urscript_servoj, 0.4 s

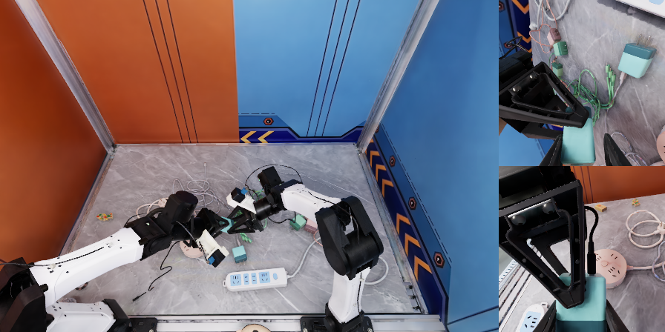R joints 26 107 68 -34 -67 -56, 263 -3 144, -29 88 -37, 95 22 -21, 39. L joints -41 76 47 -14 15 104, 250 23 156, 37 -66 -65, -30 58 -76, 38. Camera -124 -61 875, 65 0 -76, 0 -100 0
servoj([0.4572, 1.8603, 1.1881, -0.5853, -1.1755, -0.9860]) # right
rq_move(148) # right
servoj([-0.7241, 1.3192, 0.8256, -0.2440, 0.2575, 1.8103]) # left
rq_move(151) # left

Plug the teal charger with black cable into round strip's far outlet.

servoj([0.4553, 1.8635, 1.1912, -0.5943, -1.1679, -0.9920]) # right
rq_move(178) # right
servoj([-0.7237, 1.3216, 0.8416, -0.2572, 0.2566, 1.8109]) # left
rq_move(152) # left
